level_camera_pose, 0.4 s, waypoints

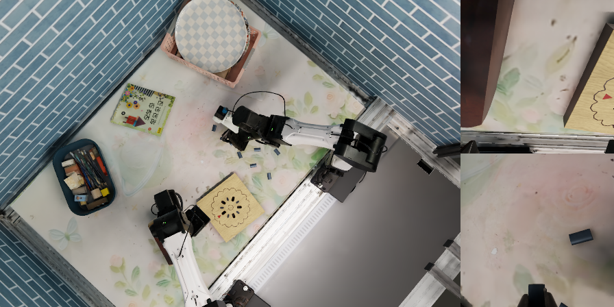R -20 1209 168, -67 74 -6, 40 43 81, 12. L -127 1165 -136, 12 98 -18, 69 5 73, 94. Camera 1283, 0 100 9, 100 0 0
R495802292433574494540543581012 L468791216512598482569505573094

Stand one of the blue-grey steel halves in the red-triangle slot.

R495804280450584479551548571009 L452787213501600498583500556094
